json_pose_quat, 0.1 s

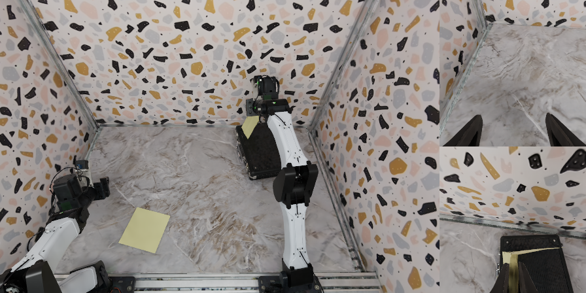R 615 -215 265, 77 11 -63, 14 -99 1, 8. L 329 384 135, 85 12 -52, 14 -99 0, 70. Camera -125 -54 887, 64 -2 -77, -1 -100 2
{"right": {"position": [0.615, -0.215, 0.265], "rotation": [0.028, -0.899, -0.065, -0.432], "gripper": 0.008}, "left": {"position": [0.329, 0.384, 0.135], "rotation": [0.036, -0.868, -0.062, -0.491], "gripper": 0.070}}

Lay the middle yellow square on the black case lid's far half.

{"right": {"position": [0.622, -0.238, 0.222], "rotation": [0.032, -0.913, -0.077, -0.400], "gripper": 0.000}, "left": {"rotation": [0.035, -0.868, -0.062, -0.491]}}
